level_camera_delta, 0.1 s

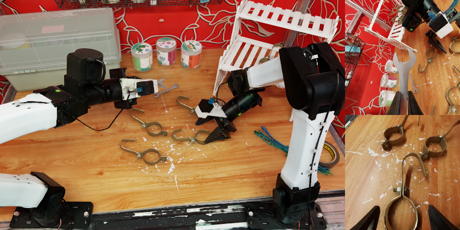R 105 672 511, -73 65 -23, -31 0 95, 68. L -67 489 531, 74 34 58, 12 78 -61, 10. Camera 708, 1 76 65, 100 -1 0

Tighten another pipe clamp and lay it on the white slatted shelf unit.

R503515498501500499501 L500500500500500500490
